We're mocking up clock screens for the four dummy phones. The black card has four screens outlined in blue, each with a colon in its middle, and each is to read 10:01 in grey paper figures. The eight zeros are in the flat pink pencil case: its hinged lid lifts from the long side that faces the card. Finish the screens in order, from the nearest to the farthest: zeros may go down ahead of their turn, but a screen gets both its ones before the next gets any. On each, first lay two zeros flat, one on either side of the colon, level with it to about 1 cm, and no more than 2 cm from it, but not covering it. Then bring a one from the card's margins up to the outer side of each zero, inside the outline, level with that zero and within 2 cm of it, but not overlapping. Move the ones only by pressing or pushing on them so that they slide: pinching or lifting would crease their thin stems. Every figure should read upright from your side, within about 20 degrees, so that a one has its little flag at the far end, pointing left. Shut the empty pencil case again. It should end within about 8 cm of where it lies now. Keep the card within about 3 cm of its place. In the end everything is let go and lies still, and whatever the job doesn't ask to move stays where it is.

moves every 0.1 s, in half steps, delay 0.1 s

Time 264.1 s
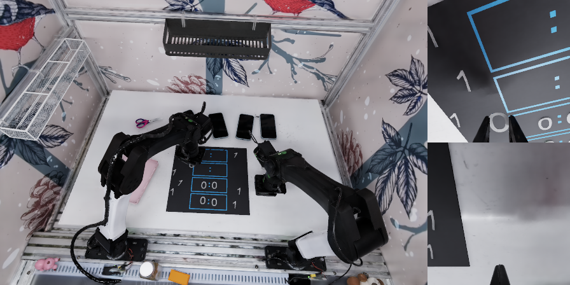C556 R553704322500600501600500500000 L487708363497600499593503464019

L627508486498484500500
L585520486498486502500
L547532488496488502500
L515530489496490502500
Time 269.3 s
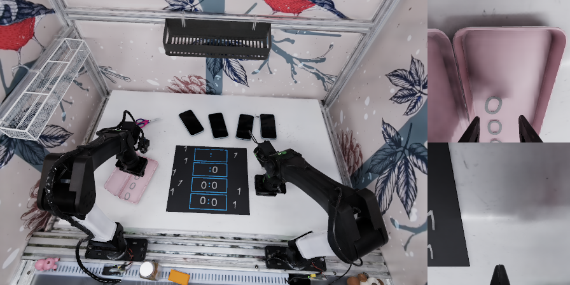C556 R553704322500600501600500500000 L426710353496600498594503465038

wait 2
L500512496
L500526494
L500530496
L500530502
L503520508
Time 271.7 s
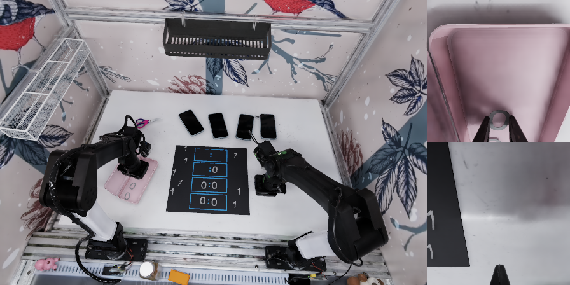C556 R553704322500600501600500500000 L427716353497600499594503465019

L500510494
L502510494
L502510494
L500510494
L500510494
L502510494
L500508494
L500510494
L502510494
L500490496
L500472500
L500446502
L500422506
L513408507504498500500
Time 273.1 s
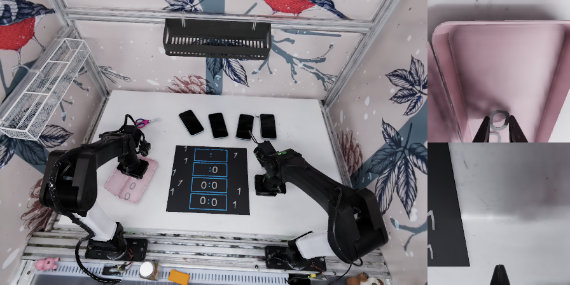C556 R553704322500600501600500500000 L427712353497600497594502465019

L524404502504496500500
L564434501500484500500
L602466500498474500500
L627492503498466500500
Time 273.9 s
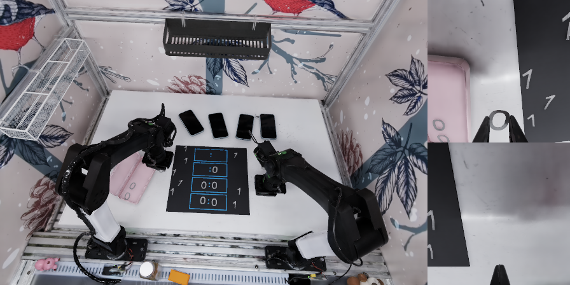C556 R553704322500600501600500500000 L457705356496600497598503481019

L632504518502448498500
L632506518502450500500
L631506514500450500500
L623510511500454500500
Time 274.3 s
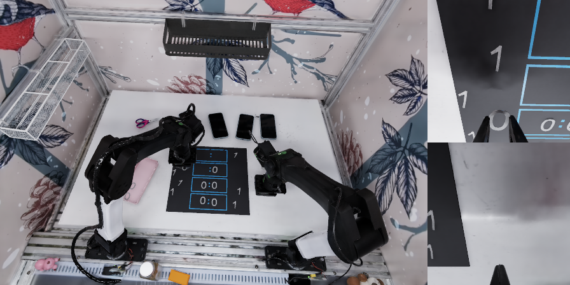C556 R553704322500600501600500500000 L476707359498600498600502499019

L611514508498456500500
L568528499496466502500
L534538495496474502500
L507534491496484502500
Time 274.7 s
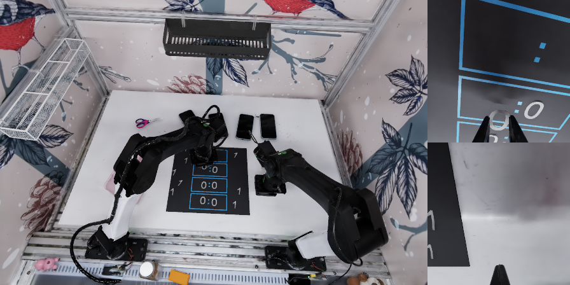C556 R553704322500600501600500500000 L493712361498600497599502516019

L504524496498490502500
L504516498
L504510498
L502506496
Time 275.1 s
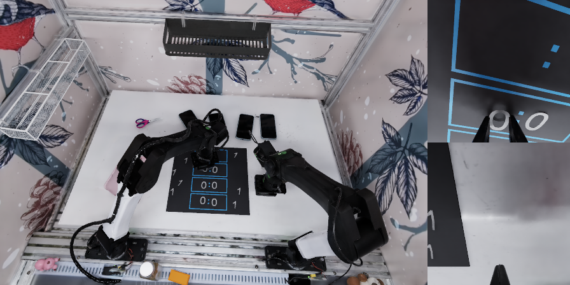C556 R553704322500600501600500500000 L494714361498600497598502520019

L504504496
L504504496
L502502496
hold
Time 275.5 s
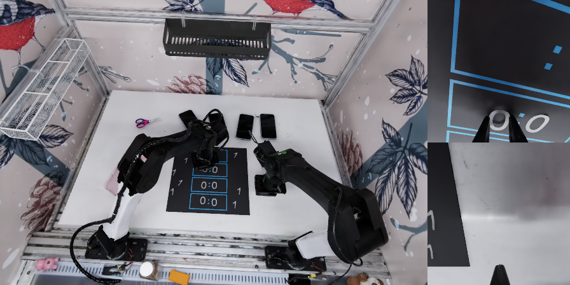C556 R553704322500600501600500500000 L494715361498600497598503520019

hold
hold
hold
L502500500500500500508
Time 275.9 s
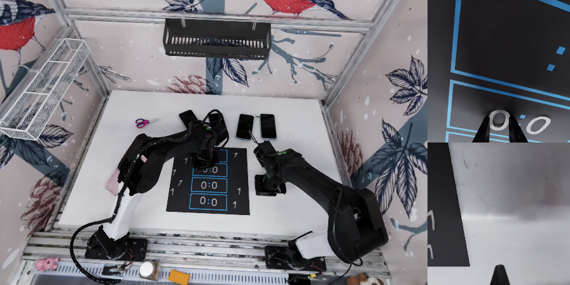C556 R553704322500600501600500500000 L493715361498600497598503521019

L502498500500500500508
L502498500500500500506
hold
hold
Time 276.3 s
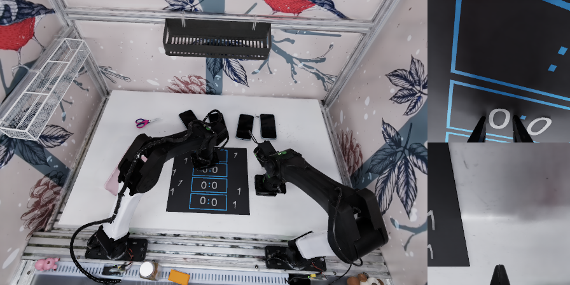C556 R553704322500600501600500500000 L494715361498600496598503521026

hold
L498468500
L496436498
L455432487500512498513
L412436477502522498512
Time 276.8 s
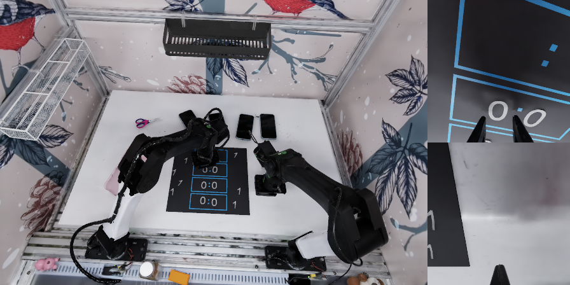C556 R553704322500600501600500500000 L494711361497600496598503521033

L371452462500530500506
L360462472504534496500
L364476480508540493500
L368488480507544491500
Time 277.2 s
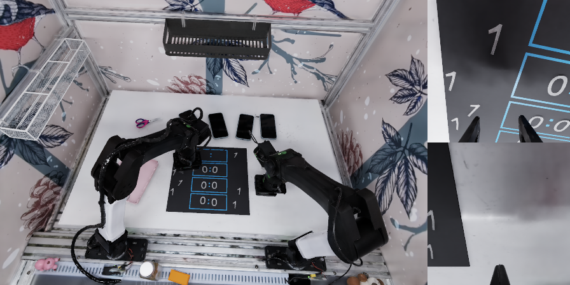C556 R553704322500600501600500500000 L471706353494600493599506509038

L372492480509546491500
L372492482509548491500
L372490480509548491500
L372492480510550493500
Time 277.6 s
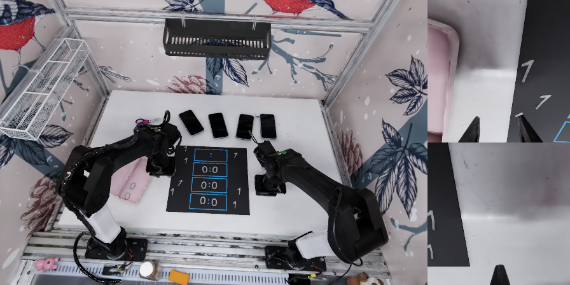C556 R553704322500600501600500500000 L448706348495600493600504493038

L372496476510550493500
L374500473508552495500
L404514481508546495500
L435528489508540497500
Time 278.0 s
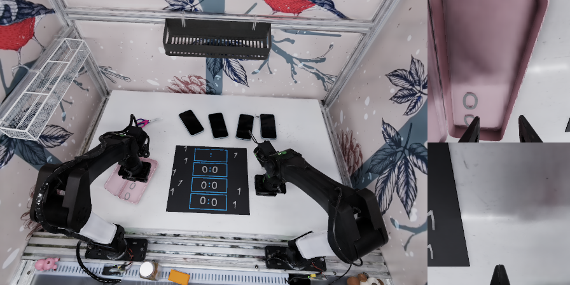C556 R553704322500600501600500500000 L427707343496600494598503478038

L472524496508532497500
L488512503510522497500
L495502510510514497500
L495500508510508499500
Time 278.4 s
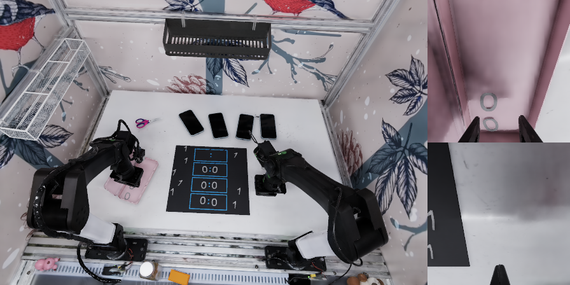C556 R553704322500600501600500500000 L424710342496600495594502467038

L494500504508506499500
L494500502506504500500
L496498500
L498496502
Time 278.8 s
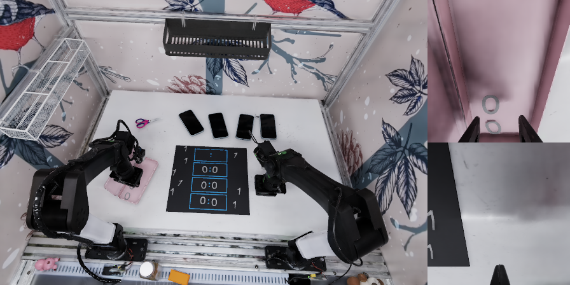C556 R553704322500600501600500500000 L423710342496600497594502465038

hold
hold
hold
hold
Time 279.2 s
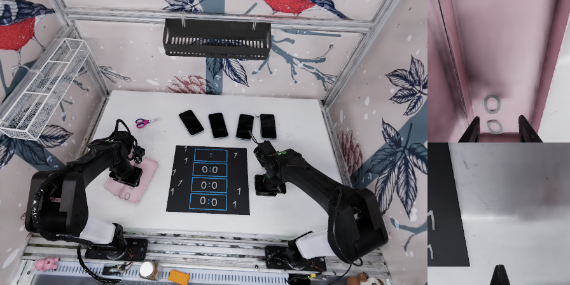C556 R553704322500600501600500500000 L423710343496600499593503464038

L498514498
L498528496
L498532496
L500532500
L500522506
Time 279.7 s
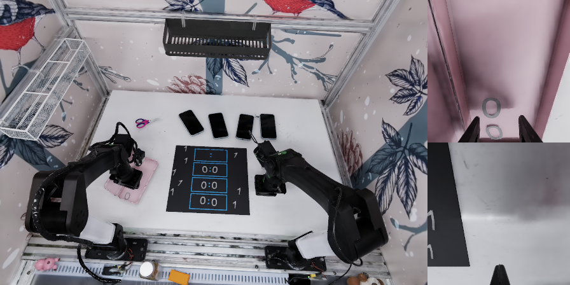C556 R553704322500600501600500500000 L423713342496600499593503465038

L500514506
L500508504
L500508502
L500508500
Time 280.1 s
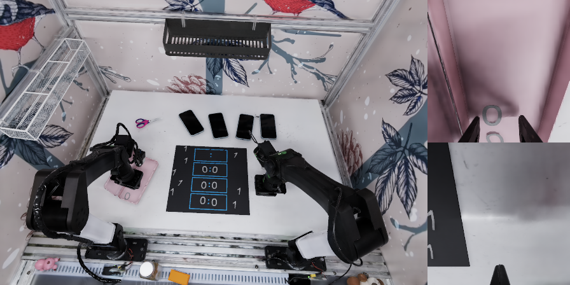C556 R553704322500600501600500500000 L423714343496600500593503465038

L500508498
L500506498
hold
hold
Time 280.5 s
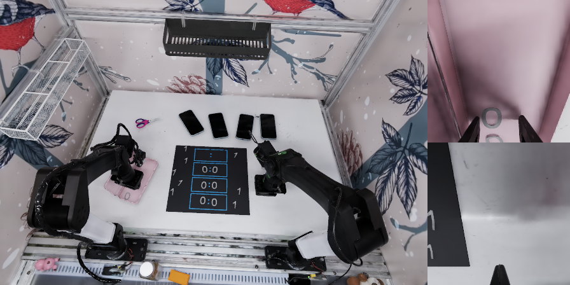C556 R553704322500600501600500500000 L423715342496600499593503465038

L500506500
L500512500
L500514500
L500512498
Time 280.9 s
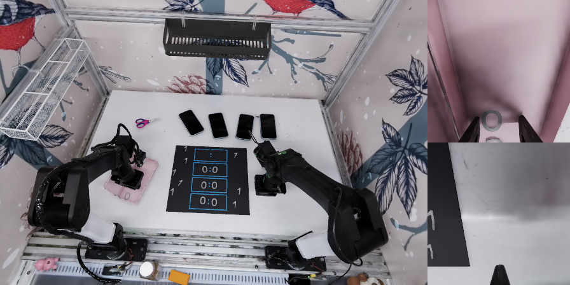C556 R553704322500600501600500500000 L423716343496600499593503465038

L500510498500500500477
L500510494498500500477
L498510494498500500488
L498510494
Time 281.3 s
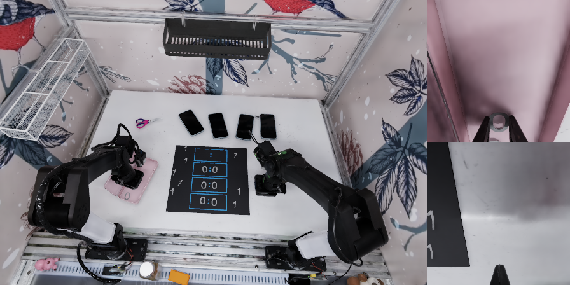C556 R553704322500600501600500500000 L423716343497600499593503464019

L500510494
L500510494
L500510494
L498510494
L500510494
L500510494
L500508494
L500510494
L498510494
L498508494
L500490496
L500472498
L500448500
L500422504
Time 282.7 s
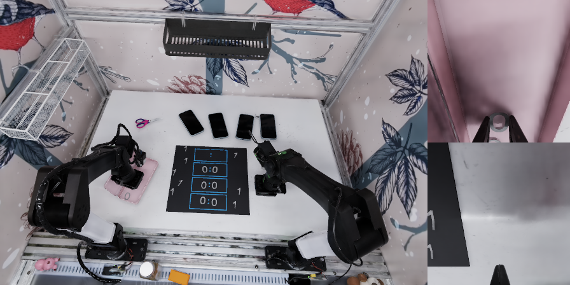C556 R553704322500600501600500500000 L423715342497600497593502464019

L515406513
L529402514504498500500
L570436523502492500500
L607468530502486500500
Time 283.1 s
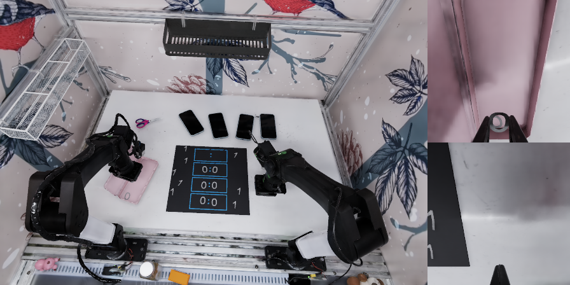C556 R553704322500600501600500500000 L426704346497600501593503464019

L629492540502480500500
L634504550504474498500
L633500560510470497500
L635496568514468497500
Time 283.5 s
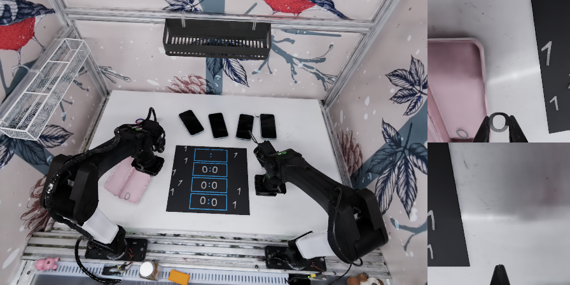C556 R553704322500600501600500500000 L446704352497600499594503465019

L638496570514468497500
L638498570514470497500
L635500566512470497500
L635500564512472497500
